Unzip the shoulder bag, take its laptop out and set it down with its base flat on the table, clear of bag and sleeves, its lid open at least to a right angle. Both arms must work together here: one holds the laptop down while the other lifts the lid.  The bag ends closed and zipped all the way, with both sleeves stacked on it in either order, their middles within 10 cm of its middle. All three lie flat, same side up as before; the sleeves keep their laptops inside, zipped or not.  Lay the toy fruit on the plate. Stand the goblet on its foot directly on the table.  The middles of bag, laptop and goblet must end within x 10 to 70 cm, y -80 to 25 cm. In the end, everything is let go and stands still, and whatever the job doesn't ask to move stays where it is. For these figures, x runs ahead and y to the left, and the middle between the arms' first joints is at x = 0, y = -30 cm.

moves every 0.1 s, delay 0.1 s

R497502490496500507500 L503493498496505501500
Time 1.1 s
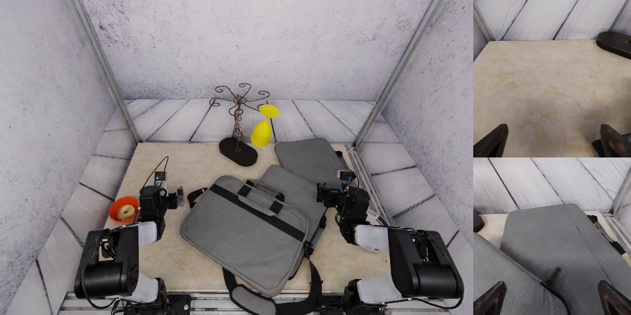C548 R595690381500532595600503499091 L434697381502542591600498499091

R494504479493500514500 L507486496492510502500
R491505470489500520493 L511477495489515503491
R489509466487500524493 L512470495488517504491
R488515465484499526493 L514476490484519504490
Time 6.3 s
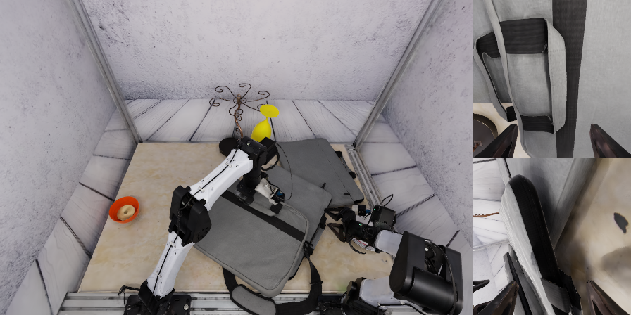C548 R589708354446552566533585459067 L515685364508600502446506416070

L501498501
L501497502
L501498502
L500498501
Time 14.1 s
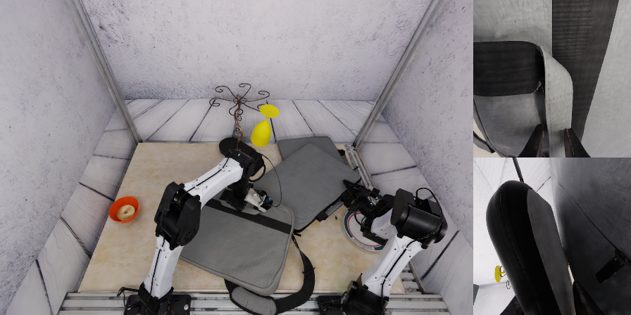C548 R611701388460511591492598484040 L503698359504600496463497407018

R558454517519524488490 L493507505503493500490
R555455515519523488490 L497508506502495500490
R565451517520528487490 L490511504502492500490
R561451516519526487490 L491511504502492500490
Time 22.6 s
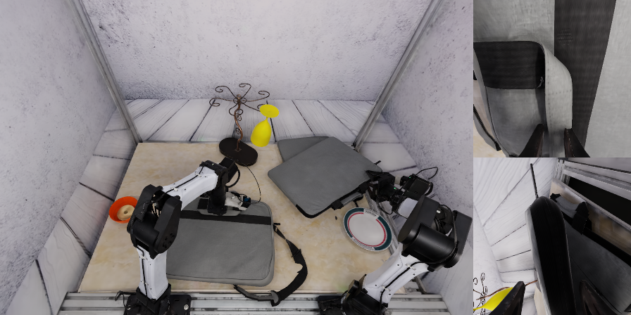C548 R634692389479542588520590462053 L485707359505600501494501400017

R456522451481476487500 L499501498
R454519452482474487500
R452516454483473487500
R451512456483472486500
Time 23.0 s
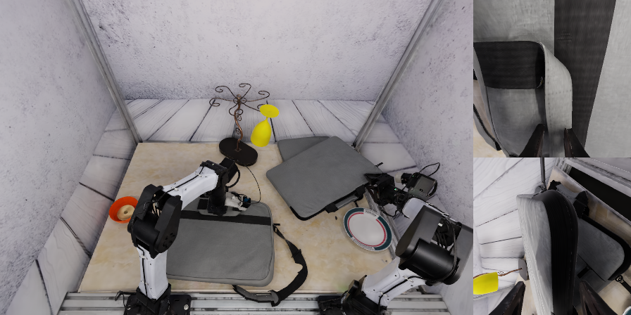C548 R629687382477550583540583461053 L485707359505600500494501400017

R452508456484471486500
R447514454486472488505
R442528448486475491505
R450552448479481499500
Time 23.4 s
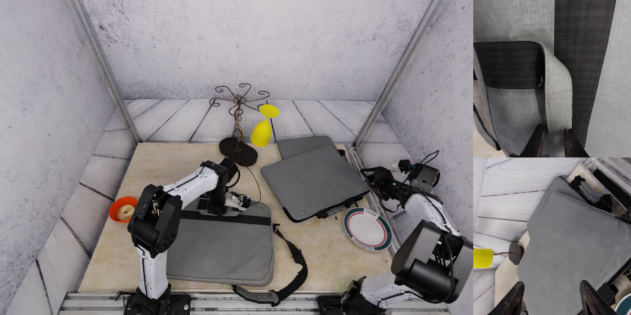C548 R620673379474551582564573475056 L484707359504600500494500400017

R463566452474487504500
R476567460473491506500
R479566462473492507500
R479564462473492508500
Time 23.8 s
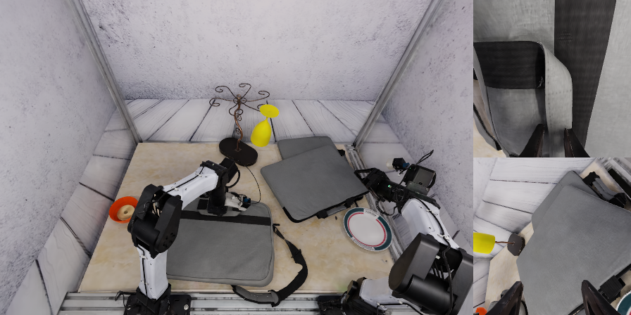C548 R615672376472551582570569481057 L484707359504600500495500400017

R478563462473492508500
R468559457476490505500
R467547458479490503500
R464531460485489501500
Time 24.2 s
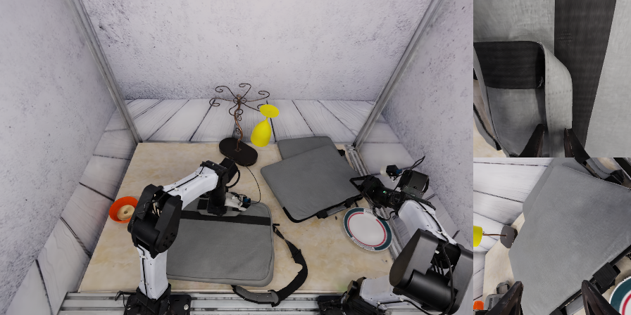C548 R612682373468558575569568477057 L484707359504600500495500400017

R467517464489489499500
R469514465490490498500
R471516466490491499500
R474519468488492500500
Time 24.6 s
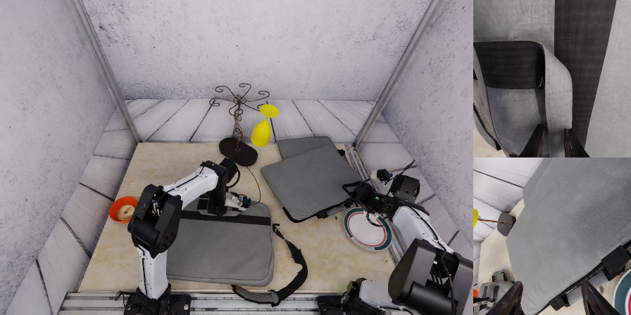C548 R605684369466559573574565482057 L484707359504600500495500400017

R477520469488493501500
R480519471488493501500
R481519471488494501500
R481518471488494500500
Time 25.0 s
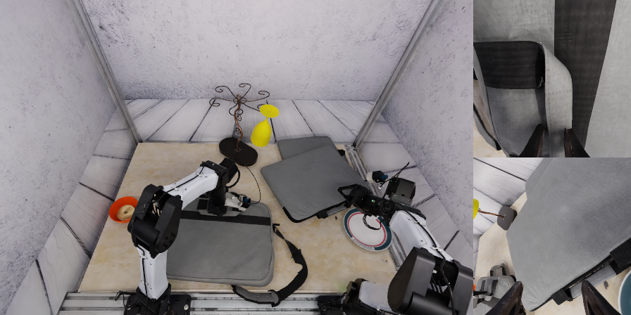C548 R601684366465559572576563485057 L484707359504600500495500400017

R480518471488493500500
R483518473488494501500
R486519474488495502500
R488520475487496502500
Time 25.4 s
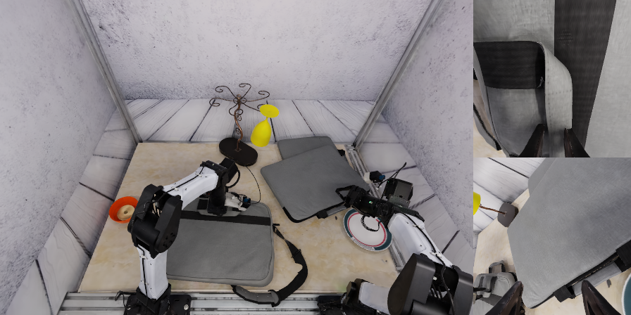C548 R599684365464559572577562487057 L484707359504600500495500400017

R488519475487496502500
R489517476488496502500
R489517477488496502500
R489517477487496503500
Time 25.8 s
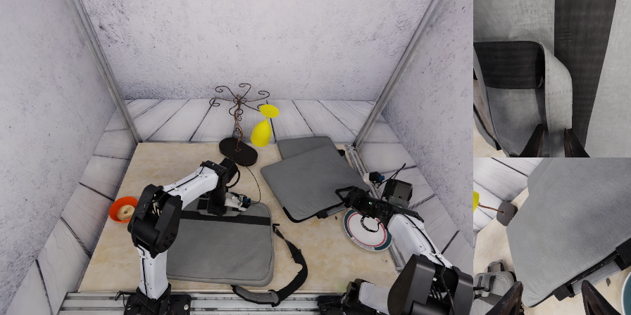C548 R599684364465560572578561488057 L484707359504600500495500400017

R490518478487497504500
R491516480488498504500
R492513484489499504500
R494510486491500504500
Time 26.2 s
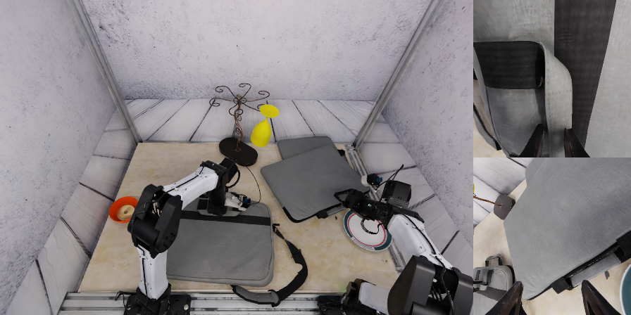C548 R597687362463563568579560487057 L484707359504600500495500400017

R495508489493500504500
R497505493495500503500
R498503496497500502500
R499501498
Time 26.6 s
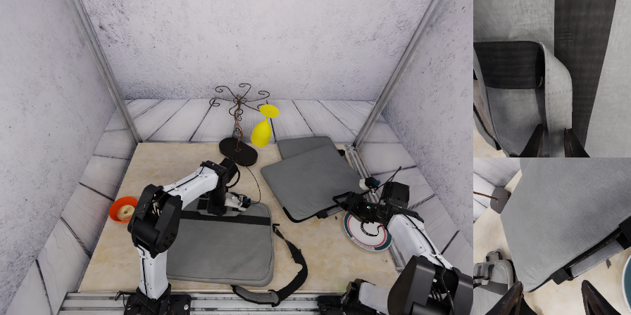C548 R596688359461566564577561484057 L484707359504600500495500400017

hold
hold
R501499502
R501499502
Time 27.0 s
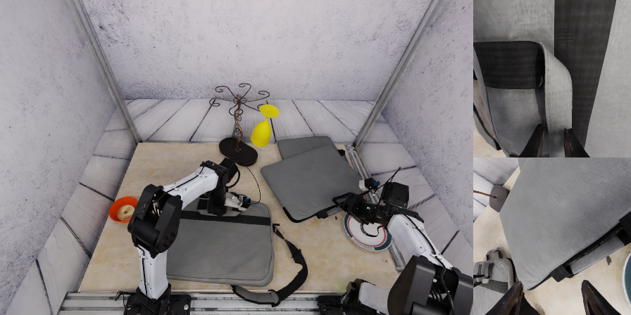C548 R596689359460566563577562483057 L484707359504600500495500400017

R500499502
R501498502
R500499502
R501499502
R500499502
R488499494502496497500
R474500485504493494500
R464501478505490492500
R473502481503493492500
R478504483503494491506
R476508481502494490506
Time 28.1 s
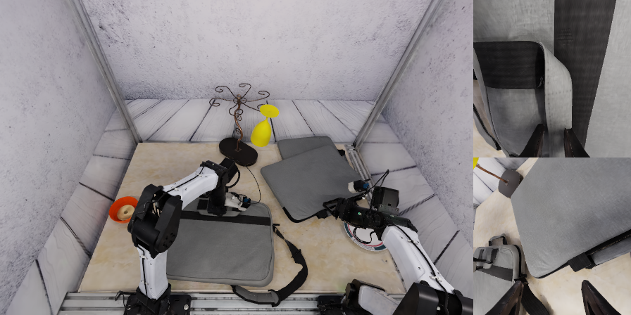C548 R585687354456565563581558496059 L484707359504600500495500400017

R468510475502492489500
R467508475503492489500
R470508476502493489500
R479510480501497490500
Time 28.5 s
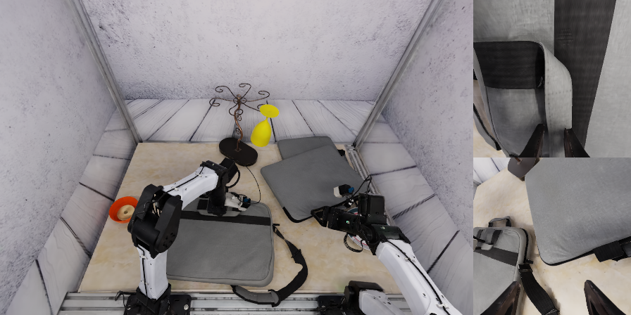C548 R573687347453565560585550512063 L484707359504600500495500400017

R479510481501498490500
R478511480501498489500
R486510485500500491500
R488510486501501491505
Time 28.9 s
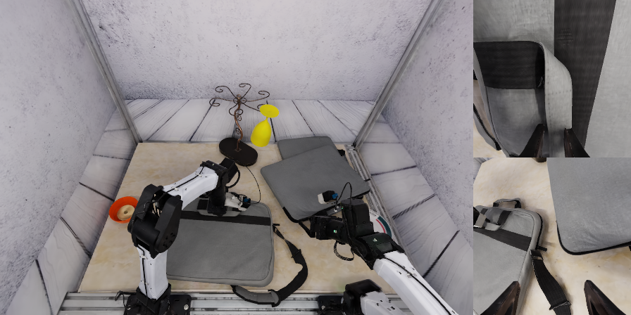C548 R561688340451566556587543525063 L484707358504600500495500400017

R487510486502501491505
R479511481502498489500
R476509481503497489500
R477508484505498488500
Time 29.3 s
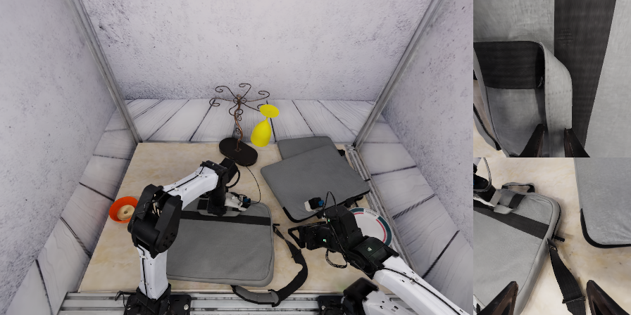C548 R551689333450568553586536536068 L484707358504600500495500400017

R476508486506498488500
R487503495506502491500
R484499499507500493507
R477495499507496494507
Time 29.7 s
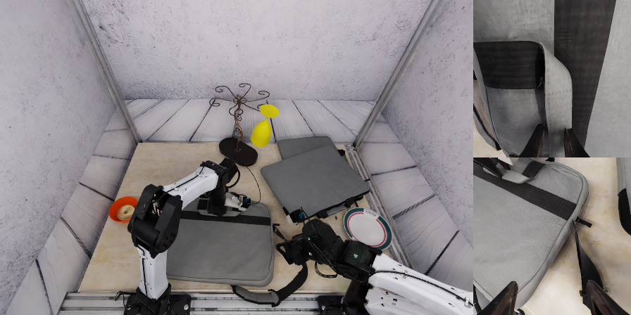C548 R542694324453575547585525546069 L484707358504600500495500400017

R477492499507495496500
R472493497507491495500 L500500500500500500537
R470497496507488493500 L500500500500500500537
R466496494507485493508 L499486500500500500525
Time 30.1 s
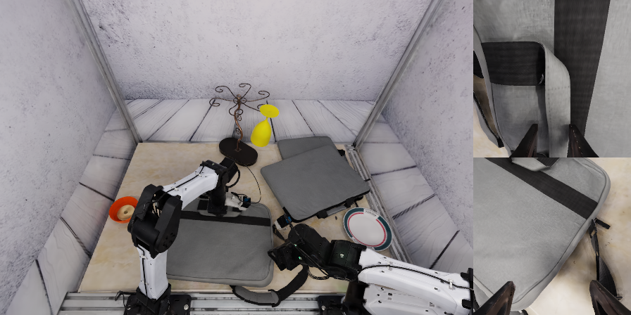C548 R535696321454578542581518555074 L485706359505600500495500400040

R466495494507484493508 L496476499
R472494496507487495505 L496470500
R471495495506486495505 L509476496500501503491
R469498493506485494505 L522486490498501504491
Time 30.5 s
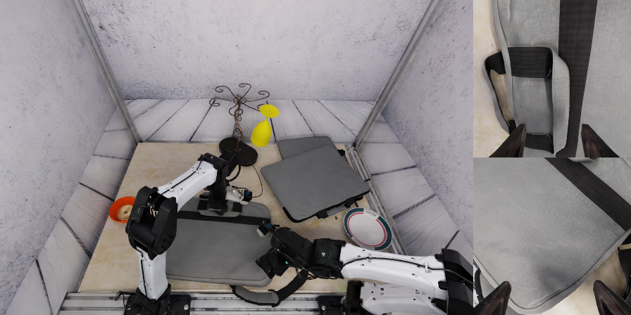C548 R525698317454582535571510569083 L486697360508600501496502400051

R472498493505486494500 L524498487497500504495
R473498492505486495500 L530508487497500505487
R475498492504486495500 L531518489496499506487
R474499491504486494500 L536521491496498506493
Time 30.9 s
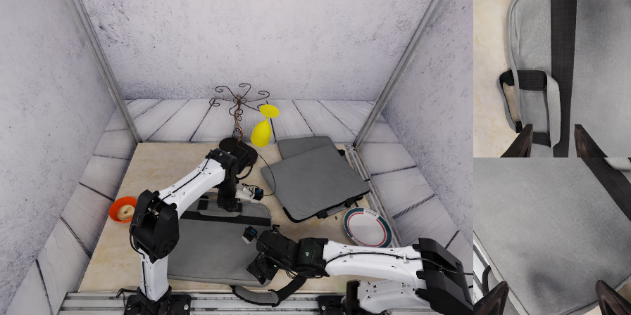C548 R516699315455584530561504579086 L496689356509600502493503400036

R480499493503489495500 L527521495497498506500
R490502496503493497500 L527522494498498506490
R499505499503497498500 L528525494499498506490
R501508500502499498500 L535528495499499507494
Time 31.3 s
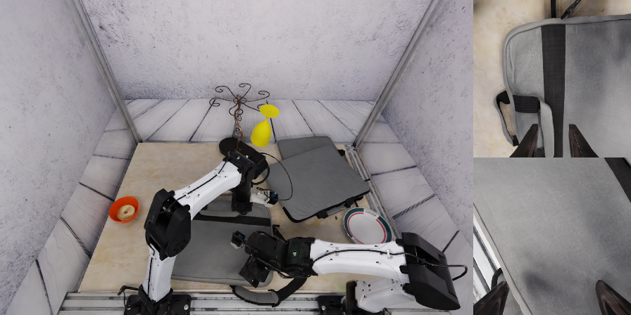C548 R510700313455585526552501586086 L509690352509600501494501400023

R501509500 L526527497499499507500
R502512500 L524531498500499508492
R503512500 L518533499500499509493
R503512500 L519534501501499509500
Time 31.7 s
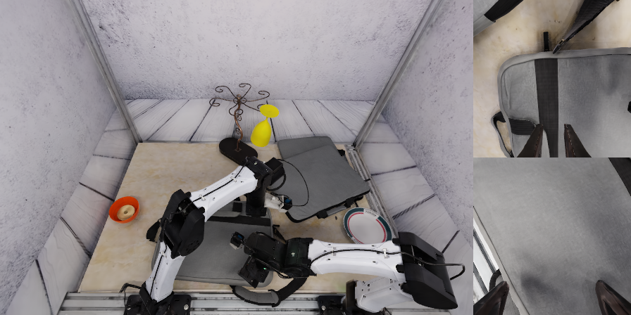C548 R510701313455586526551501586086 L519693349508600499493500400017

R503511500 L516535502501500509500
R502509500 L513533501501501509500
R502507500 L508529503502500508500
R503510500 L502525505502500508500
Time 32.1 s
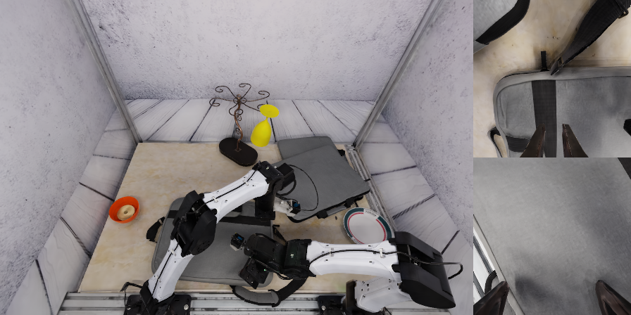C548 R510703313455586526551501586086 L526697347506600498493499400015

R504512500 L497523506502500507500
R505514500 L496522507502500507500
R504514500 L495522507502500507500
R503512500 L495522507502500507500
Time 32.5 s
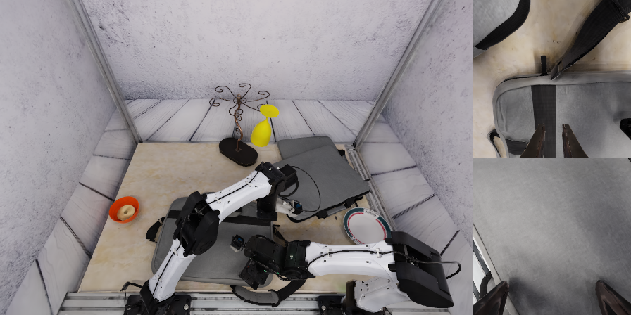C548 R510706312456586526551501586086 L526698347505600499494499400015

R504512500 L495522507502501507500
R505512500 L497520505501501506500
R506512499502500497500 L498513504501501503500
R508512499501500496500 L500505502
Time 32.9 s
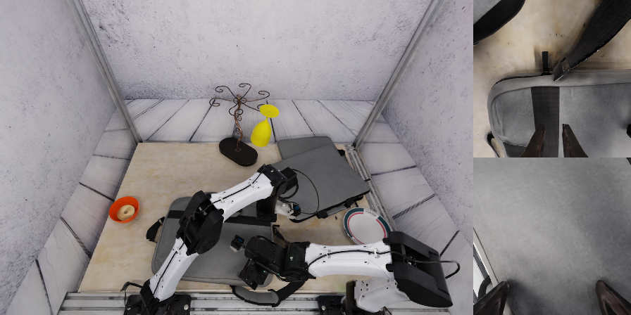C548 R509706313453584527551501586086 L525702348499600499494499400015

R509512498501500496500
R510512498501501495500
R510512498500501495500 L499500498
R510512498500501495500 L499499498
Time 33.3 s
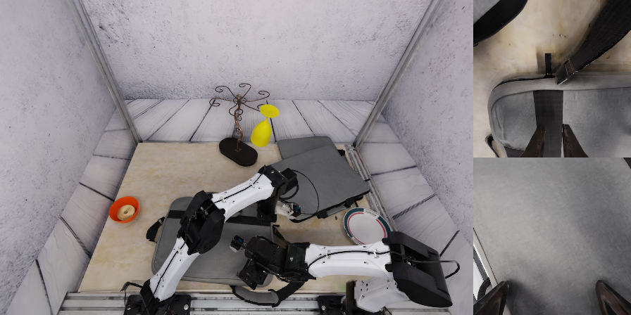C548 R509707313452583528551501586086 L526704349499600500494500400015

R510511498499501495500 L500498499
R510511498499501495500 L500497499
R510511497499500495500 L500497500
R509511497499500495500 L500497500
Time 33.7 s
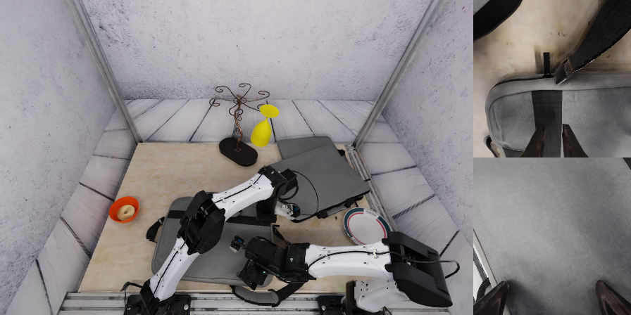C548 R509707313452583528551500586086 L525704349499600499493499400015

R509511497499500495500 L500497500
R509511497499501495500 L500497500
R510511497498500495500 L500497500
R510511497498500495500 L500497500
R510511497499500495500 L507498514503495497500
R510511498499501495500 L514498527505489494500
R510511498499501495500 L517498530505488493500
R510511497499501495500 L521505537505485492500
R510511497498500495500 L519515541503482494500
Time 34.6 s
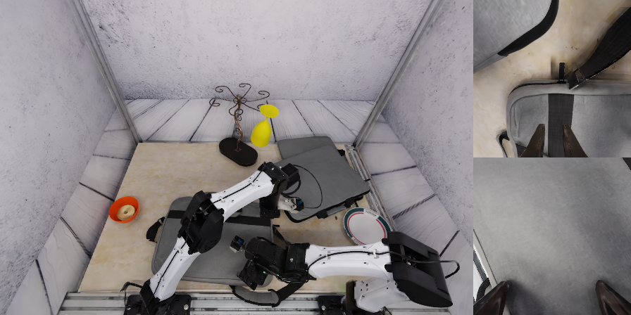C548 R509707313452583528551500586086 L530700353506600505498505400015

R510511497498500495500 L515518536502483495500
R510511497498500495500 L516519536502483495500
R510511498499501495500 L516518535502483494500
R510511498499501495500 L518522530502487495500
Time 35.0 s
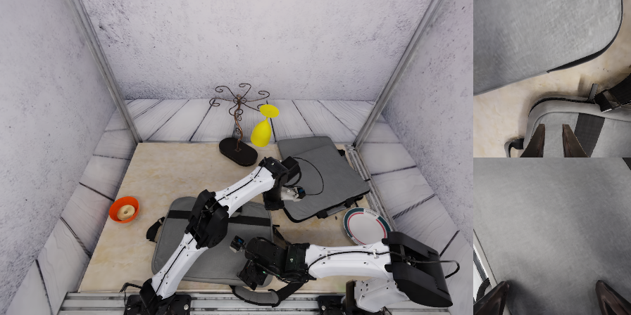C548 R509707313452583528551500586086 L535702363511599510512509401015

R510511498499501495500 L513530521501490497500
R510511497498501495500 L512528514501494498500
R510511497498500495500 L516523513502495496500
R510511497498500495500 L519519514503496495500
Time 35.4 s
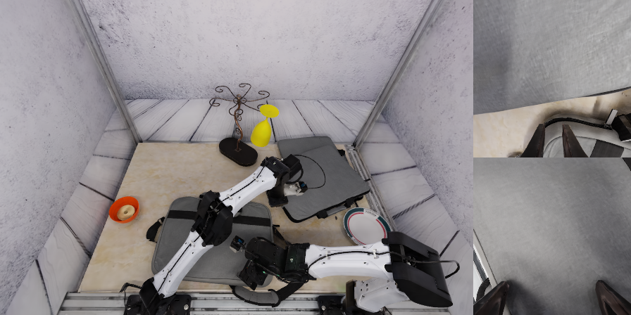C548 R509707313452583528551500586086 L540705369515598514519511402015

R510511497499500495500 L521517515504497494500
R510511498499501495500 L523515516504497493500
R510511498499501495500 L524513516505497492500
R510511498498501495500 L526513516505498492500
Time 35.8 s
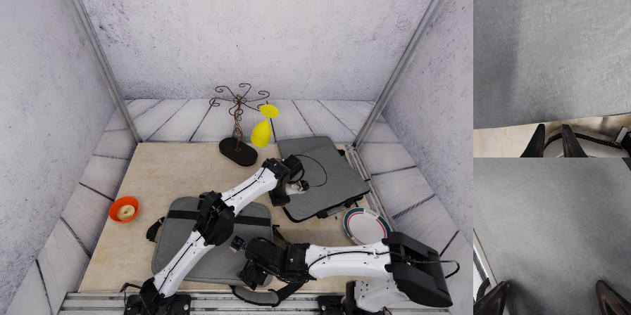C548 R509707313452583528551500586086 L543707372519597517522513403015

R510511497498500495500 L528514517506498491500
R510511497498500495500 L528514517506498492500
R510511498499501494500 L525514515505498493500
R510511498499501495500 L512509505501498497500
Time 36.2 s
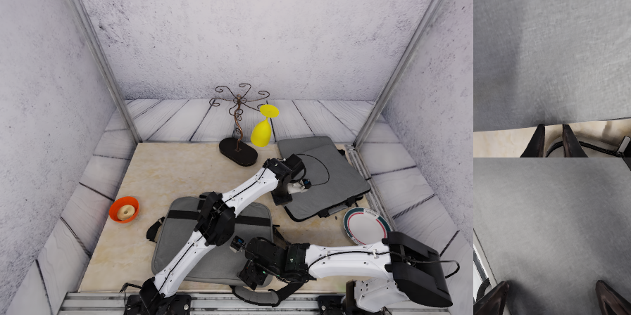C548 R509707313452583528551500586086 L547706374523595520522515404015

R510511498499501495500 L496507492496498503500
R510511497498500495500 L486504482493499506500
R510511497498500495500 L481501473491501509500
R510511497498500495500 L481500463490507508500
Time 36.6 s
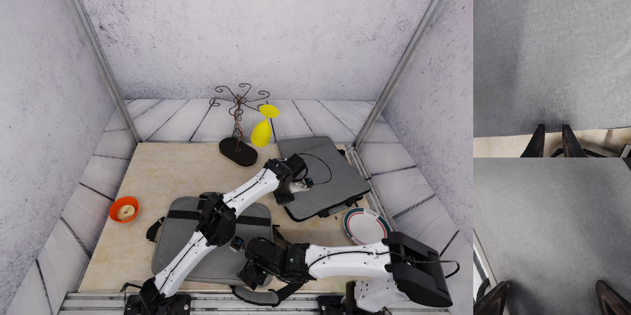C548 R508707313452583528551500586086 L547706373522595520522515404015

R510511498499501494500 L486498458492512505500
R510511498499501494500 L490494456493516501500
R510511498499501495500 L498490461495517497500
R510511497498500495500 L505490474497514495500
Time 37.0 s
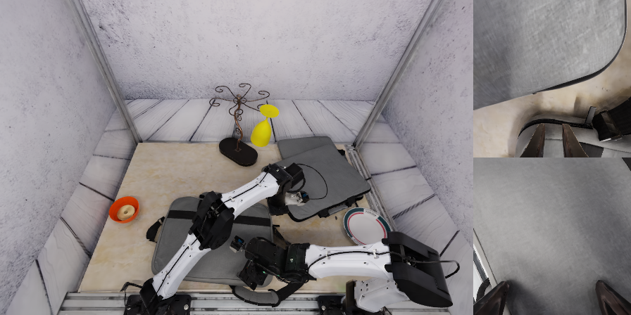C548 R508707313452583528551500586086 L539708359513599508511506401015

R510511497498500495500 L507496480498512495500
R510511497498500495500 L506502482498511496500
R510511498499501494500 L503504482497510497500
R510511498499501494500 L505500488498507496500
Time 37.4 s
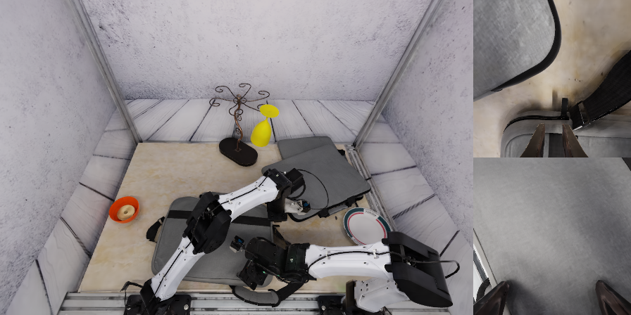C548 R508707313452583528551500586086 L538708352514599503498503400015

R510511498499501494500 L507499494499504495500
R510511497498500495500 L507501498500502495500
R510511497498500495500 L507504499500501496500
R510511497498500495500 L507505500499501496500
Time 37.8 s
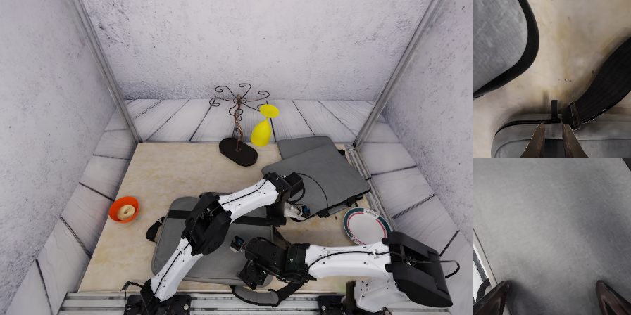C548 R508707313452583528551500586086 L538710349514599501494502400015

R510511498499501494500 L507505500499501496500
R510511498499501494500 L507507500499501496500
R510511498499501494500 L505506499499500497500
R510511497498500495500 L505503500499500497500
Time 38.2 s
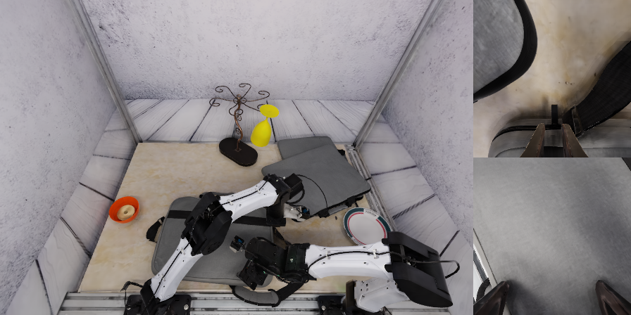C548 R508707313452583528551500586086 L538712349515599502494503400015

R510511497498500494500 L506501500499500497500
R510511497498500495500 L506500499499500497500
R510511498498501494500 L505500499
R510511498499501494500 L505500499
